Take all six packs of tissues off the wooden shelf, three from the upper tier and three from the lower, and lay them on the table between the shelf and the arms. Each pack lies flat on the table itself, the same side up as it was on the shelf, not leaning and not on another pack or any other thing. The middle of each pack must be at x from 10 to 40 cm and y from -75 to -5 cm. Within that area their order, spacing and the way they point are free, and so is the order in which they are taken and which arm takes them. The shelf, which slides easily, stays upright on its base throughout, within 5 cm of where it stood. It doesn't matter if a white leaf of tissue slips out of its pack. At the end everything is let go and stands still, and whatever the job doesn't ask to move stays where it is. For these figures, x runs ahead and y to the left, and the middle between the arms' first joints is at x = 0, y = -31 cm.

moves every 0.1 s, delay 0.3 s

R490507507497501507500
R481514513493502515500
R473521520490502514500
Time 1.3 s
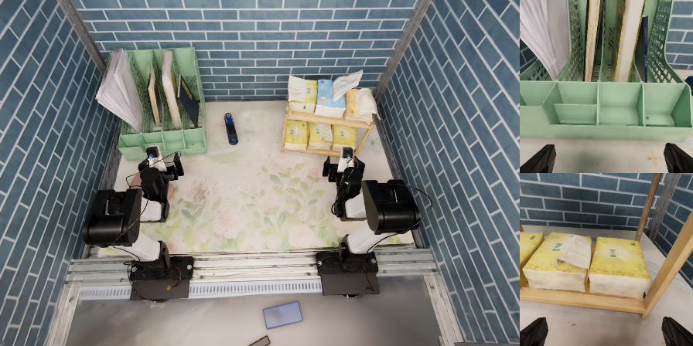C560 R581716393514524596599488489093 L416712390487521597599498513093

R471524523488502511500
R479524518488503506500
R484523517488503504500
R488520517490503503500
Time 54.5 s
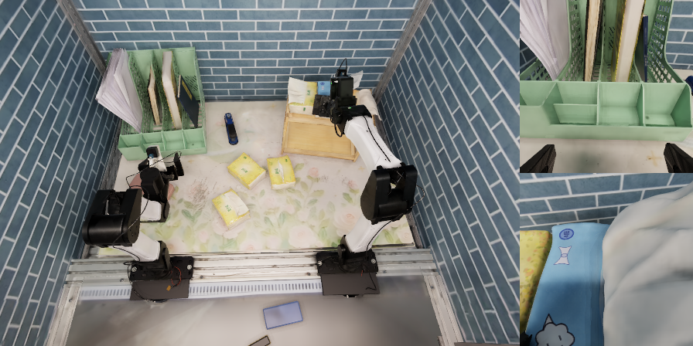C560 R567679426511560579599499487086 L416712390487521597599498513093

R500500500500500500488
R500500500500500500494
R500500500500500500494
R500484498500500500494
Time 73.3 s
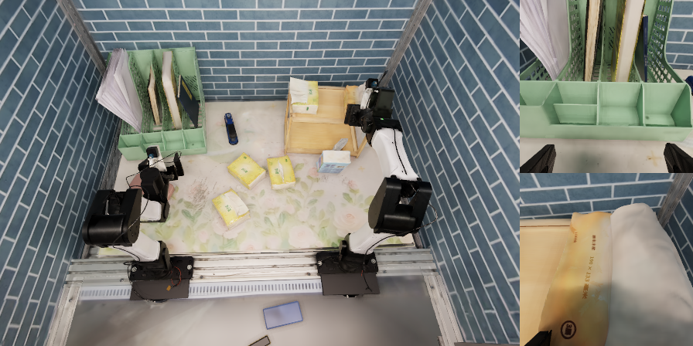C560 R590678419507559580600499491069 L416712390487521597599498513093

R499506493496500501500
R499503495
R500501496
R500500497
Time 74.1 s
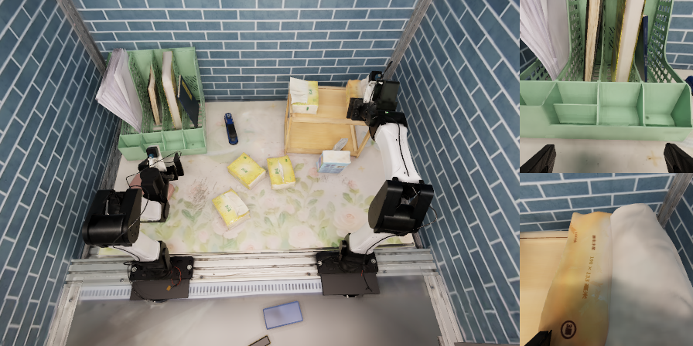C560 R590674418507560580600499491069 L416712390487521597599498513093

R500498499
R500498499
R500498499
R500498499
R500498499
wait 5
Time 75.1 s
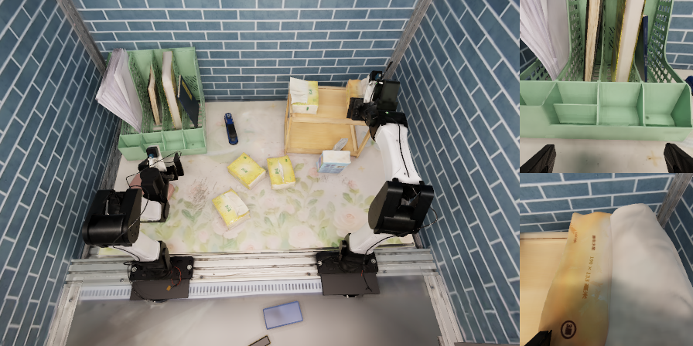C560 R590673418507559580600500491069 L416712390487521597599498513093

R501501485501500500500
R502500470502500500500
R502498466
R504491465505500499500
R504494465504499499500
R503501461503498499500
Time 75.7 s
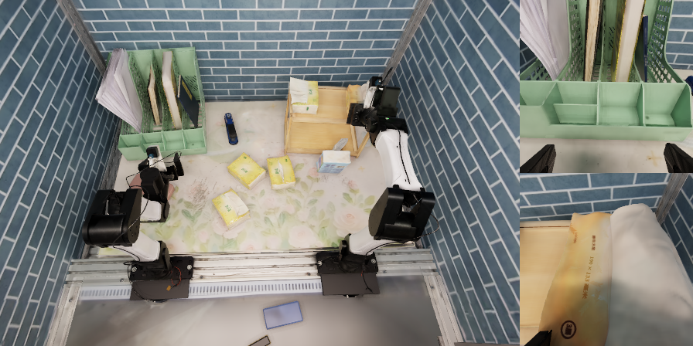C560 R590675410508559580600500490069 L416712390487521597599498513093

R502502472
R501504472501497499500
R500508469500497499500
R501512461
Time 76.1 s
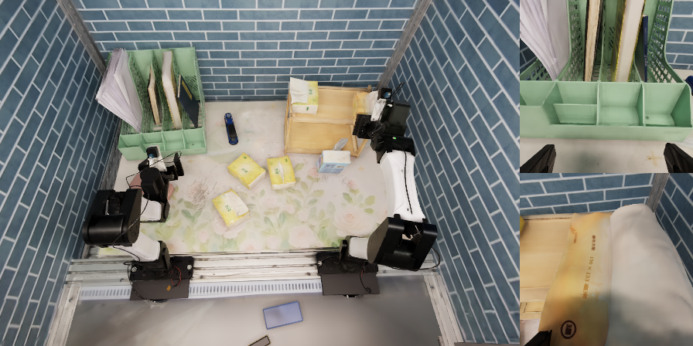C560 R592672397510555583599500488069 L416712390487521597599498513093

R500509469499497499500
R500512471499497499500
R501520470499496500500
R503528464497497500500
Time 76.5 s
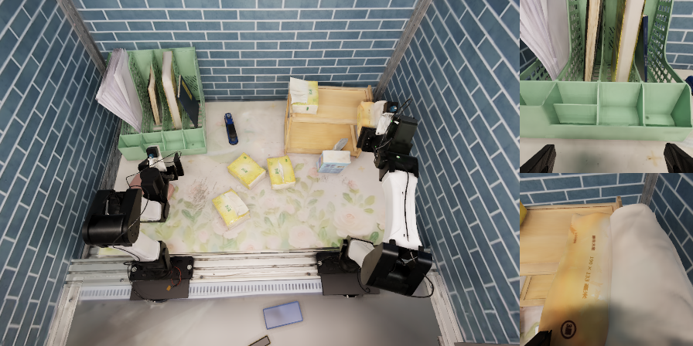C560 R594672385511552585599500487069 L416712390487521597599498513093

R501521473498496500500
R499522478498495500500
R500529479498495500500
R503538474497496501500
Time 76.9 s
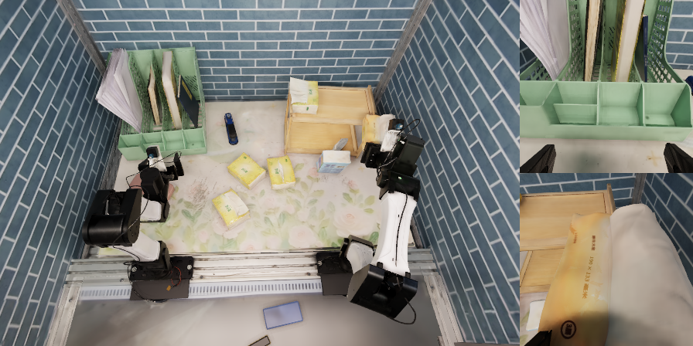C560 R597677374513551585599500484069 L416712390487521597599498513093

R500528481498496500500
R498528486499495500500
R498532489499494500500
R501542488498495501500
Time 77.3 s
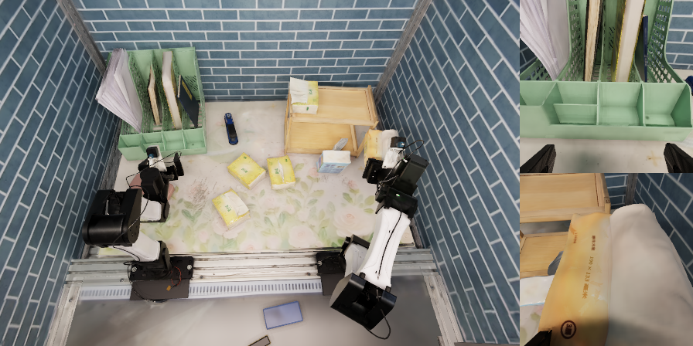C560 R600686365516552584598500482069 L416712390487521597599498513093

R502532492499495500500
R500528498500494499500
R500528502502494498500
R501537502501495498500
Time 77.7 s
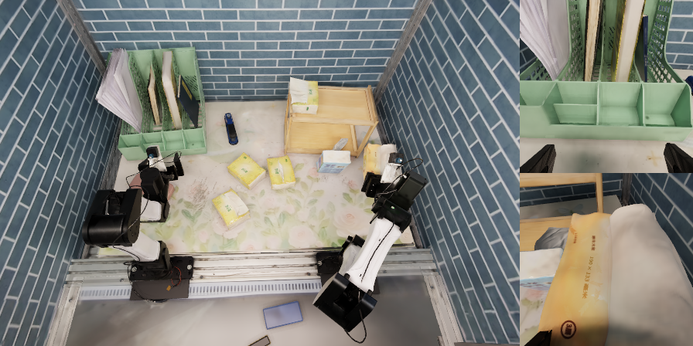C560 R600698360515555582598501481069 L416712390487521597599498513093

R501529502501496498500
R501526505502496497500
R503527508502496497500
R502536509501497498500
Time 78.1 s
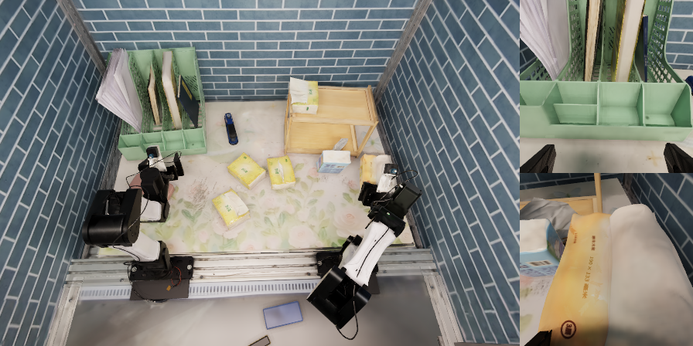C560 R601710359513557581598502483069 L416712390487521597599498513093

R501530508500497499500
R502523508501498497500
R504516510503499496500
R503518509502499496500
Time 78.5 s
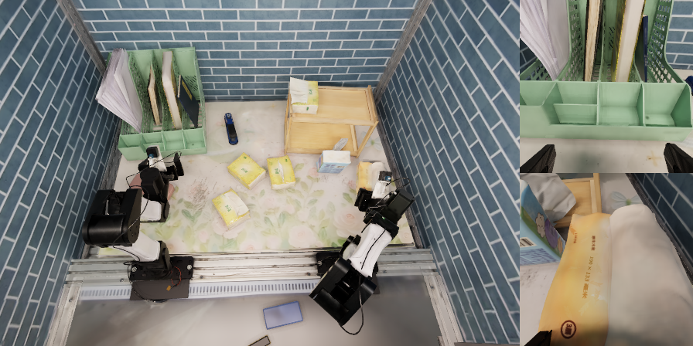C560 R601723359512559580599503483069 L416712390487521597599498513093

R503518507
R503512506501500498500
R504507507502501497500
R502506506502500498500
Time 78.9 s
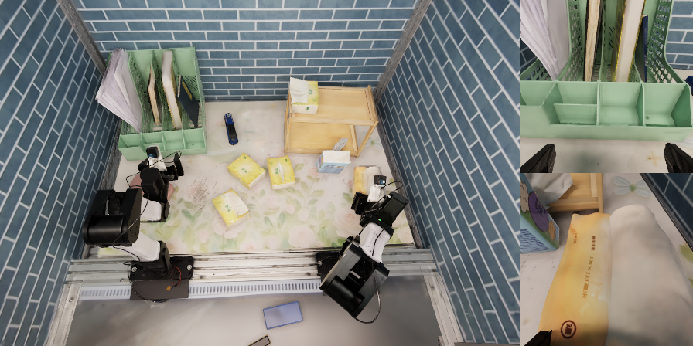C560 R601730360512559580599501484069 L416712390487521597599498513093

R501508504
R501507503
R501507503
R500508503
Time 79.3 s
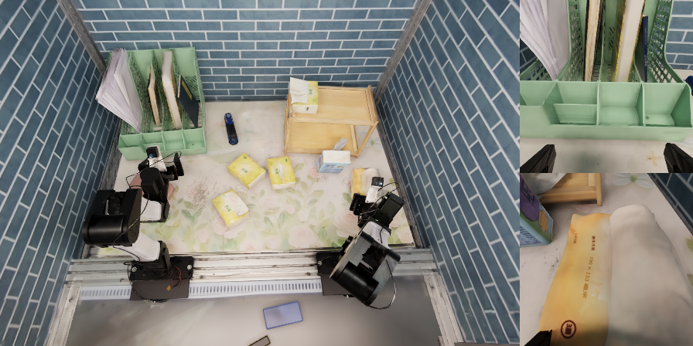C560 R601733361513559580599500484069 L416712390487521597599498513093

R500506502
R499503502500500499515
R499502501500500500515
R498503500500500500510
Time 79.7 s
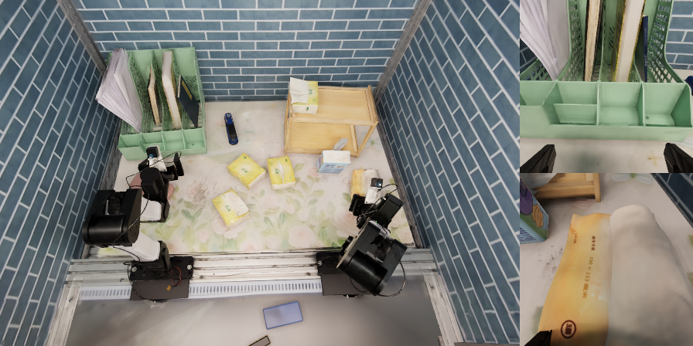C560 R602735361513559580599500483069 L416712390487521597599498513093

R498504499
R497505498
R497505498
R497505499
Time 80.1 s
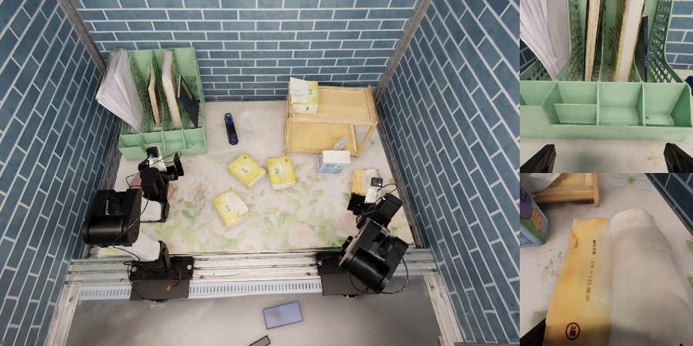C560 R602734362515557581599499483082 L416712390487521597599498513093

R498504499
R498503499
hold
hold
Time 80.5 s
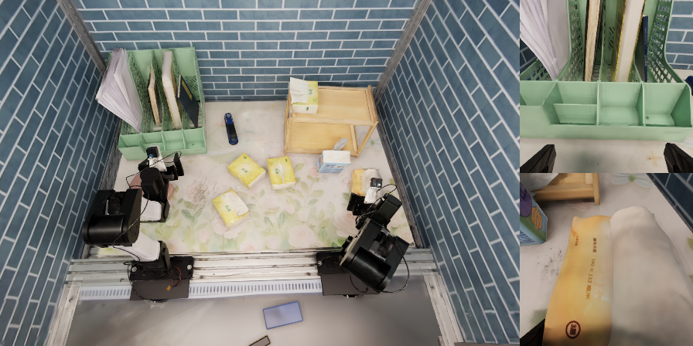C560 R602735362514558580599499483082 L416712390487521597599498513093

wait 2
R498497487
R496495474
R494488472
R488490476496497503500
R479484485491491505510
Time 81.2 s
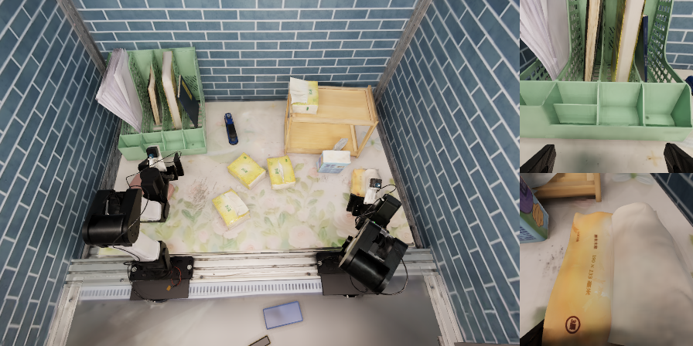C560 R603733360517555582598498481082 L416712390487521597599498513093

R479470492488489504510
R481462499488486497506
R480470501486483493500
R479484499483482490500
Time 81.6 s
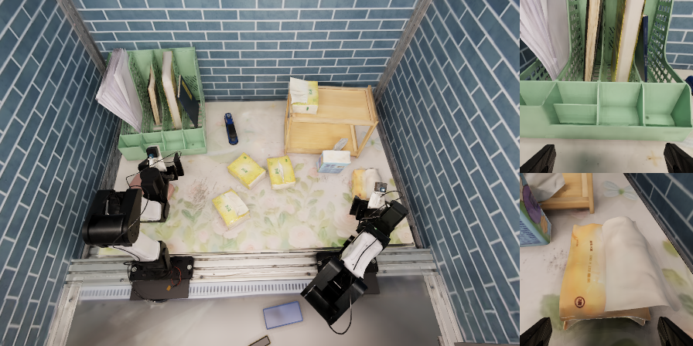C560 R602724355518555581598495482092 L416712390487521597599498513093

R483490497481483488500
R487487498482483486500
R490483499484484484500
R491482500484484484500
